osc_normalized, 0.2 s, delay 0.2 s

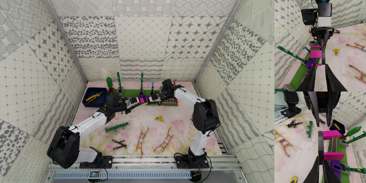R 346 -38 180, -10 88 -47, 88 30 36, 10. L 311 46 220, 43 -84 -32, -88 -30 -37, 24. Camera -135 44 878, 64 0 -76, 0 -100 0

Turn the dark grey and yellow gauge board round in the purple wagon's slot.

[0.000, -0.001, 0.009, 0.005, -0.005, 0.015, 1.00, 0.004, -0.003, 0.003, -0.001, 0.001, -0.005, 0.48]
